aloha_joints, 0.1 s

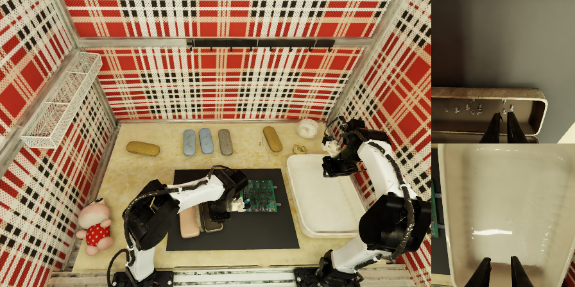R joints -12 92 86 -74 -3 -17, 314 -360 174, 16 2 -99, 9 -100 0, 19. L joints -51 107 74 -59 -3 31, 213 55 47, 1 5 -100, -99 -14 -1, 9. Camera -128 80 895, 64 -3 -77, -2 -100 1
[-0.885, 1.871, 1.296, -1.030, -0.054, 0.534, 0.10, -0.217, 1.612, 1.493, -1.299, -0.044, -0.305, 0.21]

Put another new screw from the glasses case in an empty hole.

[-0.881, 1.865, 1.284, -1.027, -0.040, 0.542, 0.10, -0.217, 1.612, 1.493, -1.299, -0.044, -0.305, 0.22]
